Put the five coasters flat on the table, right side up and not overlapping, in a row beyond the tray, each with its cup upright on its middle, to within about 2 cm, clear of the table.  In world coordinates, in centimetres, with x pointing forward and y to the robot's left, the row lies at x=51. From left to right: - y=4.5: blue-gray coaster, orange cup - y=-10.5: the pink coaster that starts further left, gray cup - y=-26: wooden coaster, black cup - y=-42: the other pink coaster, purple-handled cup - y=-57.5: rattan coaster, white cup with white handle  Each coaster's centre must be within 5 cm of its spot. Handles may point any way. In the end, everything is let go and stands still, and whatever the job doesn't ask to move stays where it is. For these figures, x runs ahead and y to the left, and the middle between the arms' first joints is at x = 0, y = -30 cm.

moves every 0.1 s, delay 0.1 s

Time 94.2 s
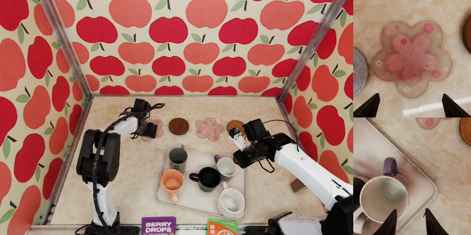C551 R566687351483595528585500552041 L464704395507591541598500483084

R497499496501498501500 L501498501
R497499495 L500502499
R498500496 L501502499
R499500496 L500502499
R499500497 L500502499
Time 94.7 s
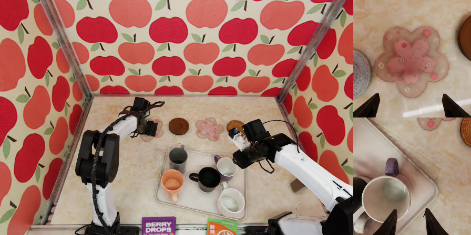C551 R566687350482594528585500553041 L465702396508590543598500482084

L500502500
L500502500
hold
L500502500
hold
R498512503
R496523506
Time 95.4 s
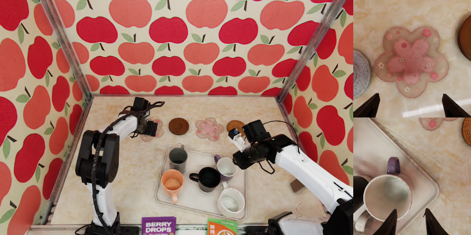C551 R565687350481594528584500554041 L465702396508590543598500482084

R494532508
R494534511
R494528512
R495521512503501501500
R496513511503501501500
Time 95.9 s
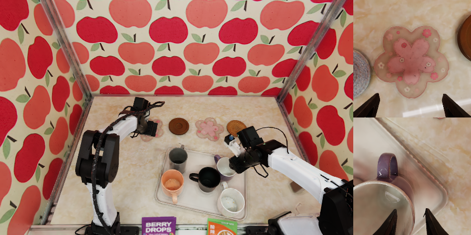C551 R564699350482595526583501555041 L465702396508590543598500482084

R497508509
R498504506
R499504504
R501504502
R501504501
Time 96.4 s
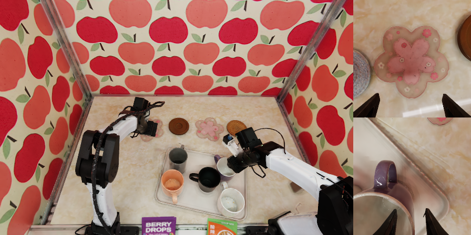C551 R563700352480594529583500555041 L465702396508590543598500482084

R501505500
R501504500
R501503500499501500460
R501501501500501500460
R501500501500501500483
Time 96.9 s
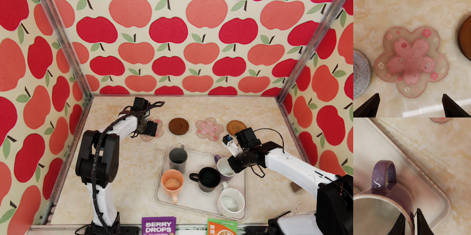C551 R563701352481594528583500555013 L465702396508590543598500483084

R500500500500501500492
R500500500500500500492
R500500500500500500492
R500486500
R500470500
R500462500
R498455504
